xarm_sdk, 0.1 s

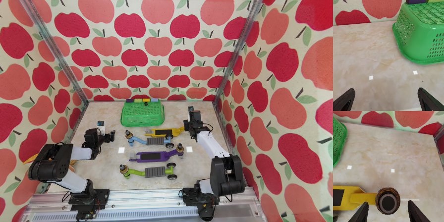R 393 -275 149, 74 -4 -67, 5 -99 12, 53. L 383 292 63, 89 -8 -45, -10 -100 -2, 89. Camera -142 -90 879, 66 -3 -75, -2 -100 2
right.set_servo_cartesian([392.9, -274.8, 148.9, 169.4, -47.3, 11.0])
right.set_gripper_position(503)
left.set_servo_cartesian([382.7, 292.2, 63.4, -177.3, -63.3, -8.0])
left.set_gripper_position(850)

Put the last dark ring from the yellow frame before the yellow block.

right.set_servo_cartesian([396.8, -274.6, 147.5, 169.2, -48.9, 11.7])
right.set_gripper_position(509)
left.set_servo_cartesian([382.8, 292.2, 63.5, -177.3, -63.4, -8.0])
